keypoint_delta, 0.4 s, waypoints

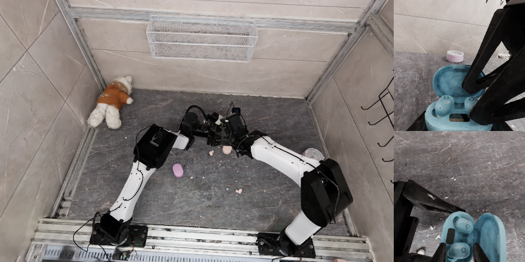R 172 743 475, 6 75 66, 100 -3 -5, 29. L 163 776 493, 98 -3 -20, -20 -12 -97, 59. Camera 869, 2 83 55, 100 -3 0

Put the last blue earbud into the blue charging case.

R501484496507500500497500500 L500500501502502508498498488
